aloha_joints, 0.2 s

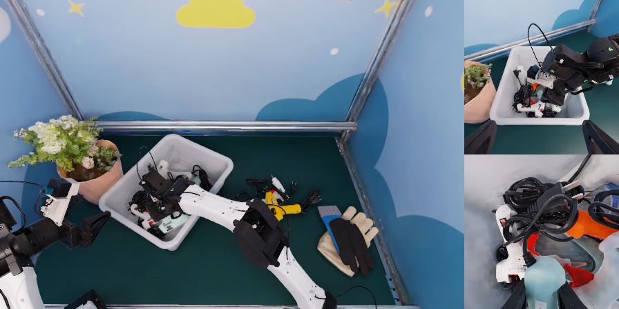R joints 58 134 117 -41 1 18, 319 181 83, 30 42 -86, 65 -75 -14, 32. L joints 38 43 67 -75 57 46, 188 275 324, 79 -45 -43, -50 -87 1, 91. Camera -136 -52 895, 65 -1 -76, 0 -100 1
[0.659, 0.756, 1.167, -1.301, 0.989, 0.799, 0.99, 1.012, 2.347, 2.050, -0.724, 0.022, 0.310, 0.35]

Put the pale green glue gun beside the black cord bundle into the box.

[0.659, 0.756, 1.167, -1.301, 0.989, 0.799, 1.00, 1.021, 2.362, 2.058, -0.658, 0.030, 0.316, 0.00]
